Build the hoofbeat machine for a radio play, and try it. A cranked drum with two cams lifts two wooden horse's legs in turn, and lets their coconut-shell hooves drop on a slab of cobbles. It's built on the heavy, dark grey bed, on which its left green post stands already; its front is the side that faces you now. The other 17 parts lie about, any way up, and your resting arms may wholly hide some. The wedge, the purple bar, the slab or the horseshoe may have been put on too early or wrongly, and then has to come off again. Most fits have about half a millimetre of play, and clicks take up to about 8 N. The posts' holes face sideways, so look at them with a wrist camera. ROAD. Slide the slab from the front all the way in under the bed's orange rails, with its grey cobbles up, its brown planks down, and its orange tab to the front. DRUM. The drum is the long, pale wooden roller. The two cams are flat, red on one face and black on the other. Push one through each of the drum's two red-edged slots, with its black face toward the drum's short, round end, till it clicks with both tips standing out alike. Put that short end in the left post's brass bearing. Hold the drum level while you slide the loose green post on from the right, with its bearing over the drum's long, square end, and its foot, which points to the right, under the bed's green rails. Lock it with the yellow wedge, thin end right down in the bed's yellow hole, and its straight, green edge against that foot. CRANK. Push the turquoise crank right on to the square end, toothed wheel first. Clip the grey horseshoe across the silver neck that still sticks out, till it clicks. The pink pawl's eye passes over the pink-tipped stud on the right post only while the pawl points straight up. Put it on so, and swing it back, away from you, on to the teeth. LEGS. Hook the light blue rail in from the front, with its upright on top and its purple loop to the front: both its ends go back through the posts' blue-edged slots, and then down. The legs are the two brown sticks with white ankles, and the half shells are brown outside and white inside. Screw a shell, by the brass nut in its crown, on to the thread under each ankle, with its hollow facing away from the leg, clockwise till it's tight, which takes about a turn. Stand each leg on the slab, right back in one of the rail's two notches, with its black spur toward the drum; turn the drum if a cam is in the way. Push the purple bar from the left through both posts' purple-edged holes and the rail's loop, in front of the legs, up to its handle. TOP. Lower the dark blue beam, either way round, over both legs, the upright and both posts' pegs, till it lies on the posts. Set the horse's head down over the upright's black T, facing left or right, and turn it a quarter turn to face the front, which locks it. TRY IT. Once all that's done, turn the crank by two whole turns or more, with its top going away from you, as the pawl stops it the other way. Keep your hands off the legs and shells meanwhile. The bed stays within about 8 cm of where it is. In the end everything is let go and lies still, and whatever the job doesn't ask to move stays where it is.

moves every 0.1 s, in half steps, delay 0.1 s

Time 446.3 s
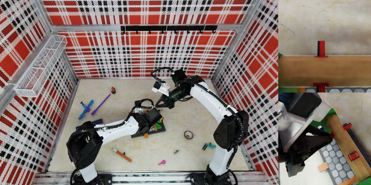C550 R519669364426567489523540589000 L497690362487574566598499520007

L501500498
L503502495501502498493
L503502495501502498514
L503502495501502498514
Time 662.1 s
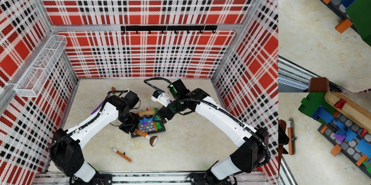C550 R522670351440580503558541571078 L493680336532594493560485579014

R573486568451510513500 L502468568589534582490
R552486549461508514500 L510466571596532577490
R537488540472508516500 L517462577602532571490
R516488509480504514500 L526462578609528566490
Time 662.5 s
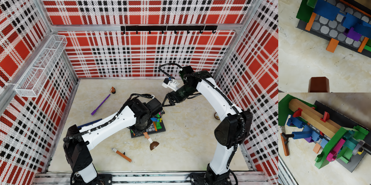C550 R536670368439579496564553556078 L500677339500597525582486555014

R499488490484500511500 L536458581615526560490
R492488479487498511500 L546460580622524553490
R491488483489498510500 L549466575624520549490
R490490485490498508500 L547472567619514542490
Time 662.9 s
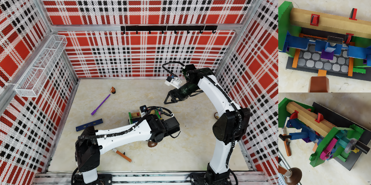C550 R538670370437577494564556553078 L508676343484574566595493532014

R492492486490498508500 L549468559614510532490
R493494489491498507500 L541464549597504520490
R495498493494500506500 L531464541581500512490
R498498496 L519468543560498505490
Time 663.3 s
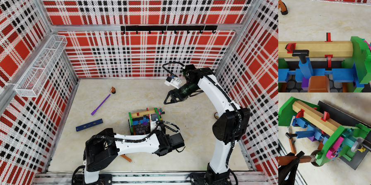C550 R537669368434575491561560552078 L515680349482536592598501518014

L506478545541496501490
L493484544531492499490
L484484544524488498490
L484478532523488497490
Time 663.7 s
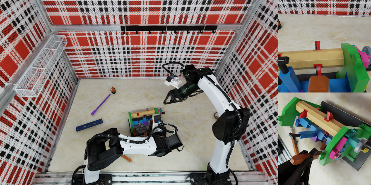C550 R536668368434574490560561551078 L517683353485528595599503515014

L486476520520488498490
L488474512520490498490
L488474509518488497490
L486476508518488497490
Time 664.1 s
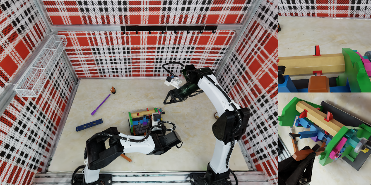C550 R536668368434574490560561551078 L517683355485527595599503514014

L483476509518488497490
L484476507518488497490
L485480505514490499490
L488484505511492502490
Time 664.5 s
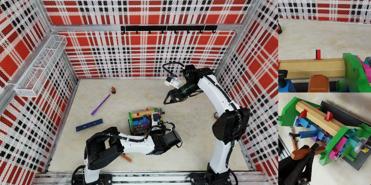C550 R536668368434574490560561551078 L516682355484523596599501517014

L492490502506494501490
L495496501
hold
hold
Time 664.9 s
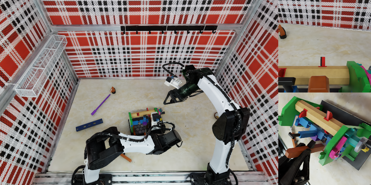C550 R536669368434574490561561551078 L515680356480519596598500520014

hold
hold
hold
hold
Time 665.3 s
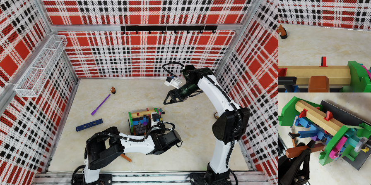C550 R536669368434574490561561551078 L514680356480519596598501520014

hold
hold
hold
L504498500
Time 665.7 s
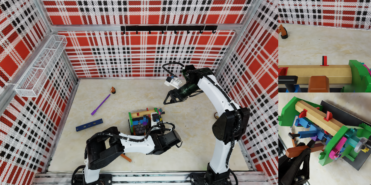C550 R536669368434574490561561551078 L514680356480519596598501520014

L502500504501504498490
L503502506
L502506508501506498490
L499510509498508499490
L500508504498508499490
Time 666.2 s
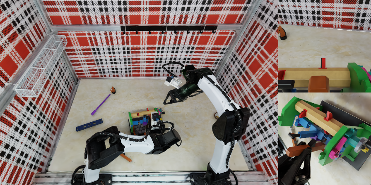C550 R536669368434574490561561551078 L514681357480518596598501520014

L502502501499508497490
L505498499499506497490
L504498498498506496490
L502498497498506496490
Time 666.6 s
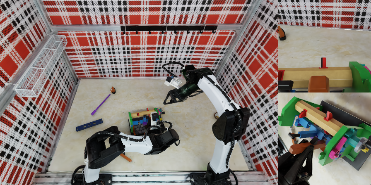C550 R536669368434574490561561551078 L514682358481518597598502519014

L502498497498506496490
L502496497499504497490
L501492498
L501490498
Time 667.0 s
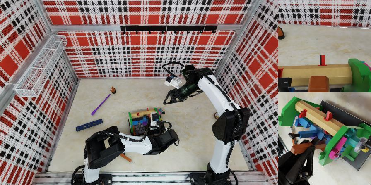C550 R536669368434574490561561551078 L514682358483519597599502517014

L501494498
hold
hold
hold
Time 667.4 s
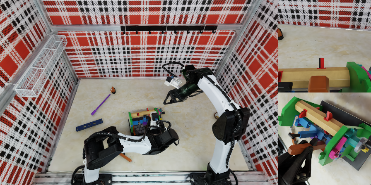C550 R536669368434574490561561551078 L514681358484519597599500517014

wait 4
L498506503
L498508508
L497508512
L498508515
L498508515
L500508512
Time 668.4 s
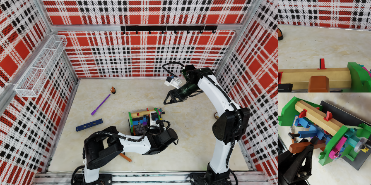C550 R536668368434574490561561551078 L514681359484519597599500517014

L500508507
L501510505
L500510504
L500510504
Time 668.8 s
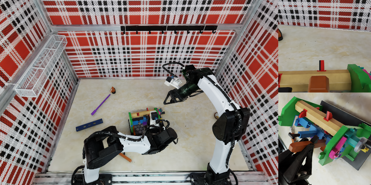C550 R536668368434574490561561551078 L514681359484519597599500516014

L500510504
L500510504
L501508503
L500504500
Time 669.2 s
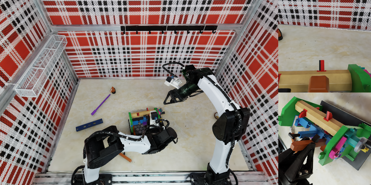C550 R536668368434574490561561551078 L514682359484519597599500517014

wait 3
L500502504
L498504508
L498508511
L497512512
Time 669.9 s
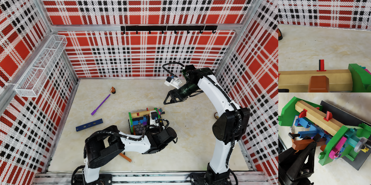C550 R536668368434574490561561551078 L514683360483519597599500517014

L499508509
L500504504
hold
hold
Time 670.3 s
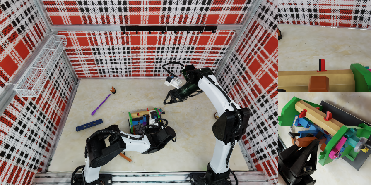C550 R536668368434574490561561551078 L513684361484519597599501517014

hold
L502500501501500498514
L502500501501500498507
L502500501499500497505
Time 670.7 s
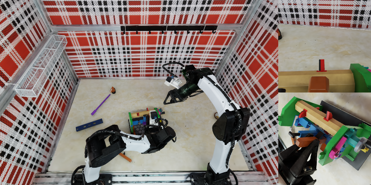C550 R536668368434574490561561551078 L514684361484519597599500517023

hold
hold
hold
hold
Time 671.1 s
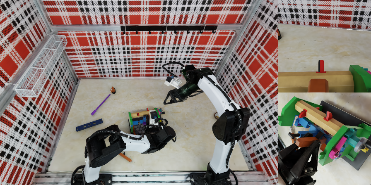C550 R536668368434574490561561551078 L514684361484519597599499517020

L499500474498500503500
L500496449
L508488440
L516472437504500498500
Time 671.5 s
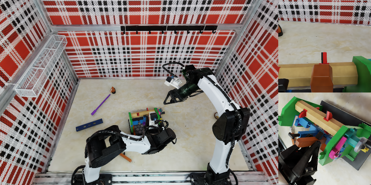C550 R536668368434574490561561551078 L513686358484521596599502516020

L509462461507496495500
L497464482507494495500
L490470494508494498500
L493470496508496498500
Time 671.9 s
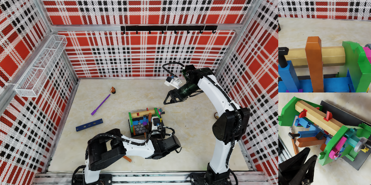C550 R536668368434574490561561551078 L516686352486523596599502514020

L495468497508496498500
L497468498508496498500
L497470498508496498500
L500474500506498497500
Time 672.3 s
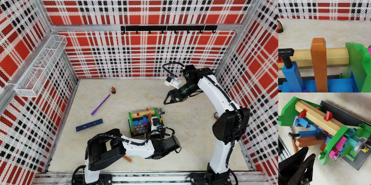C550 R536668368434574490561561551078 L515685352484521596599503515020

L502482501
L503492499
L504498500
L504502500
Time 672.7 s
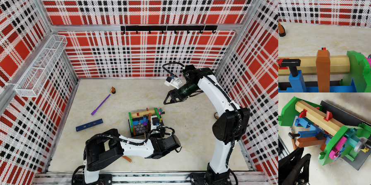C550 R536668368434574490561561551078 L515682352483519597599501517020

hold
hold
hold
hold
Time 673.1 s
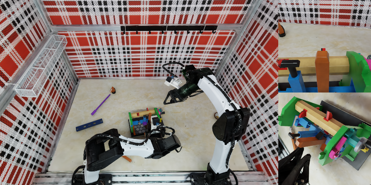C550 R536668368434574490561561551078 L515682352483519597599501517020

hold
hold
hold
hold
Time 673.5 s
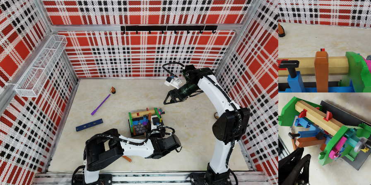C550 R536668368434574490561561551078 L515682352484519597599500517020

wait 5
R532514505501510491500 L491512488485508521521
R564526510500520484500 L480524474470518543521
R610542514497534473500 L465532456451532571511
R645548522499546467500 L453532445440542587500
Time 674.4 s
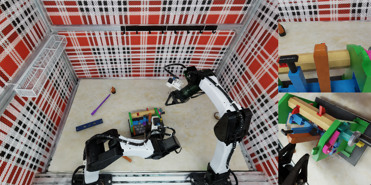C550 R541671367437577492565559547078 L515684350486524596599511512041

R661554522496552463500 L441538435434550598500
R664556522494554462500 L434550431430556603500
R662558520494554462500 L430558429429562602500
R661558518492554463500 L429558428428566599500
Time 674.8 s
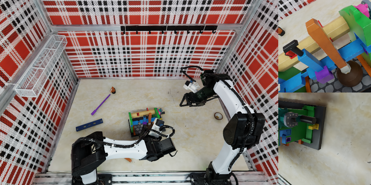C550 R570680370452588506586546522078 L509686342494549587582552477041

R662558516492554463500 L431554425428572592500
R664556517492554463500 L430552422426576587500
R665558515489554463500 L430552417426580579500
R665562515486556464500 L426552417426582575500
